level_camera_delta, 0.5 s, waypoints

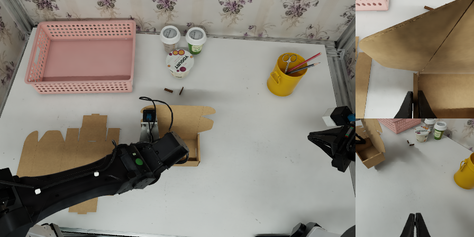R 337 663 275, -63 57 53, 65 1 76, 0. L -67 757 290, -1 78 63, 100 1 1, 5. Camera 842, 0 90 44, 100 0 0

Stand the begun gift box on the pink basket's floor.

R500500500500500500500 L456451560500499501495
